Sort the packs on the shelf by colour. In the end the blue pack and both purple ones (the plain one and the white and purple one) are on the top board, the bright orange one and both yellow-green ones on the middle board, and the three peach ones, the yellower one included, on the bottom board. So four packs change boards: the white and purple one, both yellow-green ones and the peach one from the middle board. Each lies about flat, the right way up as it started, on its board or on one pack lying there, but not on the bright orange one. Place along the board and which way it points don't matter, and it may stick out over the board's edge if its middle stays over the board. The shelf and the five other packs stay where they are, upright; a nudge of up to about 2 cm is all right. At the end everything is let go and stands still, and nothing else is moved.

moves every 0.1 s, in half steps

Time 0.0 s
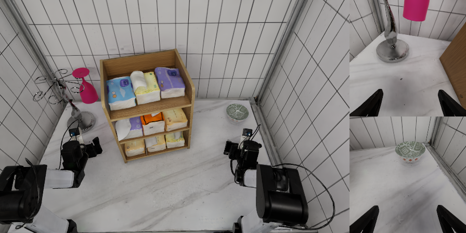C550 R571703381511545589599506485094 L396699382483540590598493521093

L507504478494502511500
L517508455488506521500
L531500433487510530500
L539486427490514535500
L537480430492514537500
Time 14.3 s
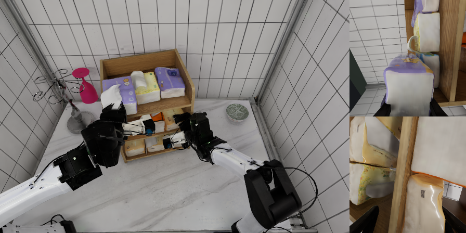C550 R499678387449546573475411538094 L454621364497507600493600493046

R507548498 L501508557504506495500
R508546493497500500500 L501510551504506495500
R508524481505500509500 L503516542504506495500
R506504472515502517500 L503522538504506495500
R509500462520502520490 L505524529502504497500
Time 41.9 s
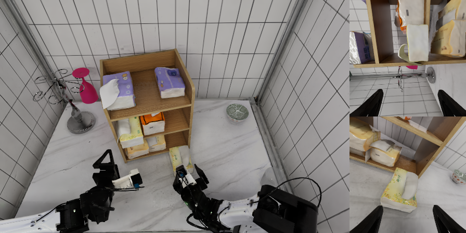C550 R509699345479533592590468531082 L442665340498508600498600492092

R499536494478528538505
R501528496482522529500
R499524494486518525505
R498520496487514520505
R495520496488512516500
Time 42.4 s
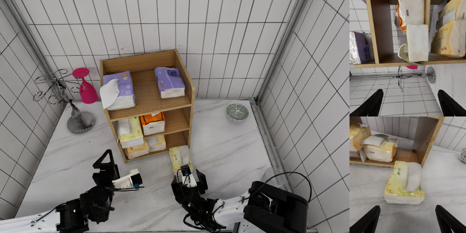C550 R509705344483539590597488523090 L442665340498508600498600492092

R494516498488510516500
R492516497490508513500
R490510500492508514500
R489504504493508515500
R488500506494504511500
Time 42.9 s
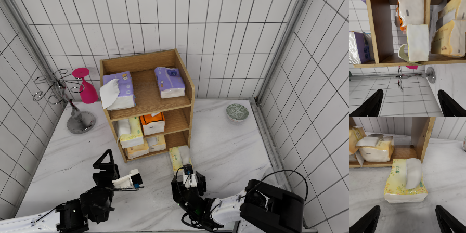C550 R508707344484542589598500517090 L442665340498508600498600492092

R490500503496502505500
R494502501
R496502499
R496502502
R496502502
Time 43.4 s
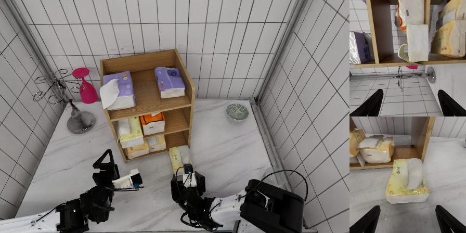C550 R508707344484542589599502517090 L442665340498508600498600492092

hold
hold
hold
hold
hold
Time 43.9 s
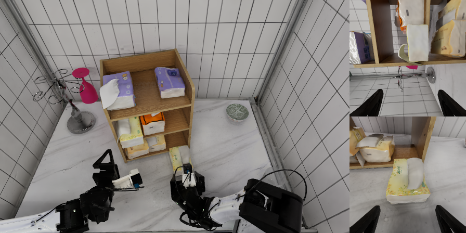C550 R507707344485543589599501517090 L442665340498508600498600492092

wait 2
R499504507503498502500
R498508516505494504500
R486512537507494508500
R478514554507494511500
R478516554507494508500
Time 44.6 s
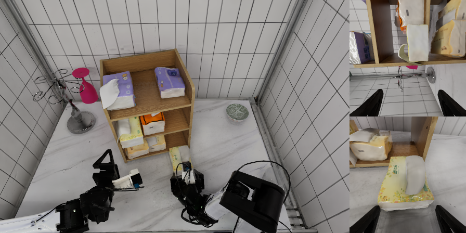C550 R508713350485544588599500516090 L442665340498508600498600492092

R475510552507494508500
R478500544508494509500
R485500539507496508500
R492496524505498504479
R493492512505498504479
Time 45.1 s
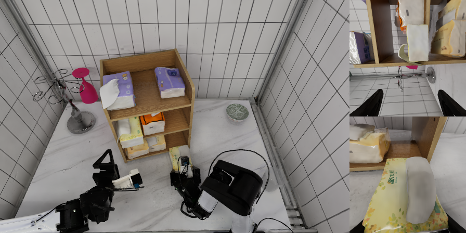C550 R506716357485544589599501517078 L442665340498508600498600492092

R495490504503498502488
R498492503503498502494
R508492493502500501494
R516490482500502500494
R521482476500502497505
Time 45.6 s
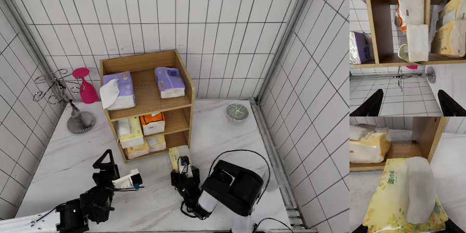C550 R506716356484544588599500517075 L442665340498508600498600492092

R526476472498502493500
R527460468501502493500
R530448465502500491500
R526424467503498492500
R519406472505496491500
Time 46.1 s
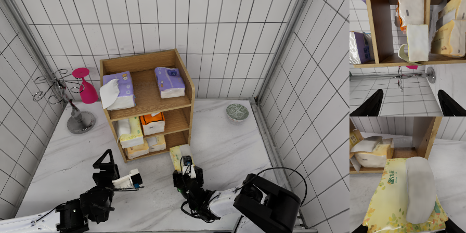C550 R508704351482543588598500520075 L442665340498508600498600492092

R520396478503496490500
R518394486499494489500
R520392490499494489500
R519394492496494489500
R515390494496492492500
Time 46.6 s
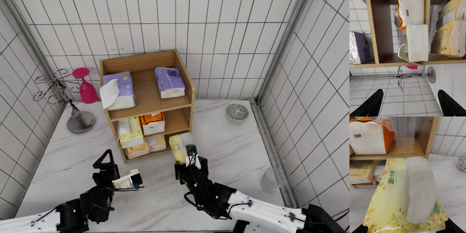C550 R509679349478540589597501524075 L442665340498508600498600492092

R512384497499492494500
R503408510498494499500
R494434524499496502500
R492470519
R494490511
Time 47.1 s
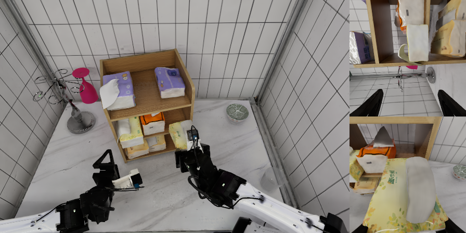C550 R509665353477541588597502525075 L442665340498508600498600492092

R494490501
R497482500505498504500
R498478503506500505500
R498478503506500505500
R498478503506500505500
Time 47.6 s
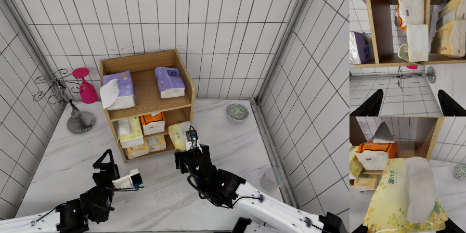C550 R509665352477543587597500526075 L442665340498508600498600492092

R498478503505500506500
R498480503505500506500
R499484502505500506500
R499490502
R500496500
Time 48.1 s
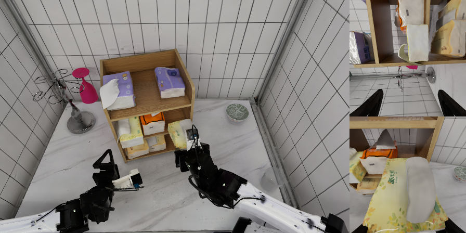C550 R508662353475540588597503526075 L442665340498508600498600492092

hold
R502504501
R503506500
R503506500
R501506498
R501506498
R501506498
R500506500
R500506500
R500506500
R500506500
R500506500
R500506500
R498516506500500497500
R496526512501502496500
R488524531505502496500
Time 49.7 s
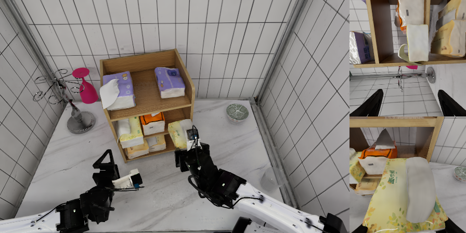C550 R508664354476539589597502526075 L442665340498508600498600492092

R482518547508502499500
R474494563510502503500
R467476568512500507500
R466474570511498509500
R465468571510496510500
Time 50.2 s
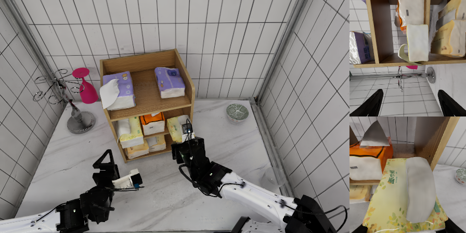C550 R506669365479539590597499523075 L442665340498508600498600492092

R467474568510498510500
R469484562507498508500
R472496552505496506500
R474502546504496505500
R479504537505498504500
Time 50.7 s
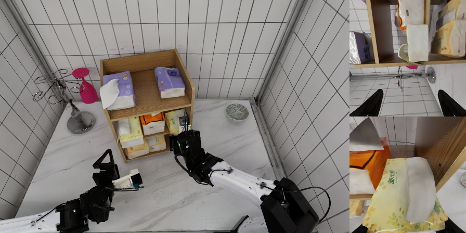C550 R503673375479539590597500522075 L442665340498508600498600492092

R480502530503498502500
R485508519498500503500
R493516509490500500500
R494516505490500500519
R495516504490500500519
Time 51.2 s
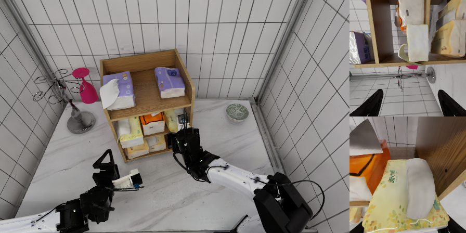C550 R502673378479538590597501522086 L442665340498508600498600492092

R498504499494502501512
R500490497498502503500
R508504476496502499500
R516518454494504495500
R523522437492504494500
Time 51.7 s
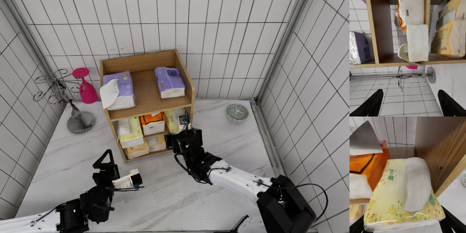C550 R503673375479538590598502522092 L442665340498508600498600492092

R525528428491504493500
R524524433492504494500
R525522441492506494500
R522522449492506494500
R519524459492506494500
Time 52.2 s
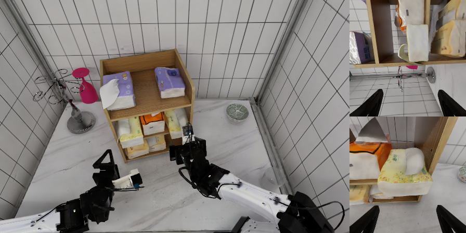C550 R506673364479538590597502522092 L442665340498508600498600492092

R517524468492506494500
R508510473495502496500
R500492474500498500500
R499492479
R502502484
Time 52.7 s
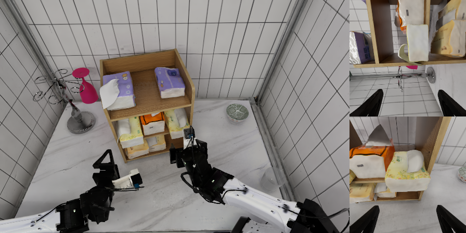C550 R506670360477535591597504523092 L442665340498508600498600492092

R505516491495502494500
R505522491493502492500
R505522491493502492500
R503522490493502492500
R503518492495502494500
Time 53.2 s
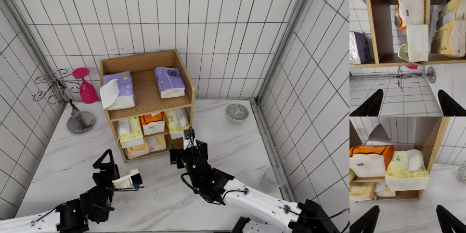C550 R506671360478536590597503523092 L442665340498508600498600492092

R504514495496502495500
R503510500
R500506500
hold
hold
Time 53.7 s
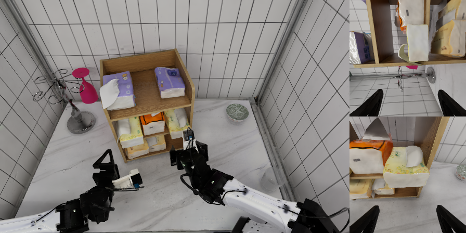C550 R507672359479538590598501522092 L442665340498508600498600492092

hold
hold
hold
hold
hold
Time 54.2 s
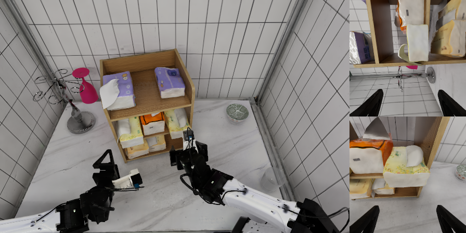C550 R507672359479538590598501522092 L442665340498508600498600492092

hold
hold
hold
hold
hold
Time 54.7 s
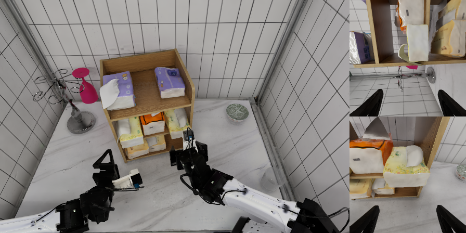C550 R507672359479538590598501522092 L442665340498508600498600492092

hold
hold
hold
hold
hold
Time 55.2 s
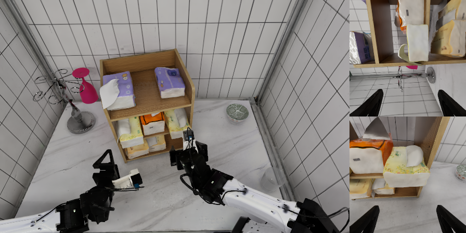C550 R507672359479538590598501522092 L442665340498508600498600492092

done
